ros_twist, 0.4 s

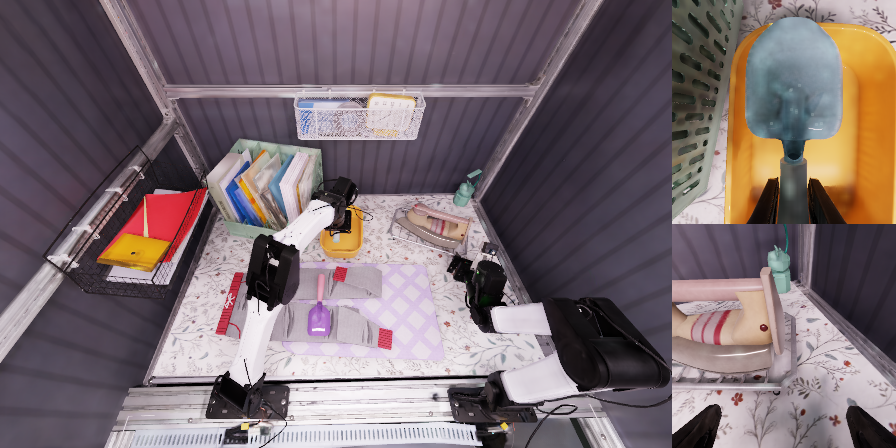R 378 -350 93, 88 -30 -36, -34 -94 -5, 87. L 515 86 99, 43 -3 -90, -5 -100 1, 20. Camera -44 80 798, 63 1 -78, 1 -100 0

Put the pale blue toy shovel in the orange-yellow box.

right_twist: {linear: {x: 0.000, y: 0.000, z: 0.000}, angular: {x: 0.00, y: 0.00, z: 0.00}}
right_gripper: {position: 0.087}
left_twist: {linear: {x: -0.009, y: 0.004, z: -0.124}, angular: {x: 0.02, y: 0.02, z: 0.00}}
left_gripper: {position: 0.015}
